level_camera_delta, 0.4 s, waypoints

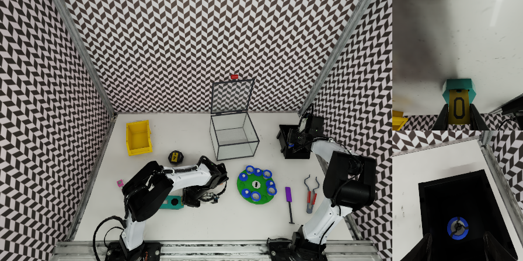R 481 777 593, 16 72 68, 97 0 -23, 59. L -57 835 307, -44 90 2, -6 -1 -100, 25. Camera 886, -1 77 63, 100 1 0

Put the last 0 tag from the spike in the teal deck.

R501500501499500500501 L499501500500499501498
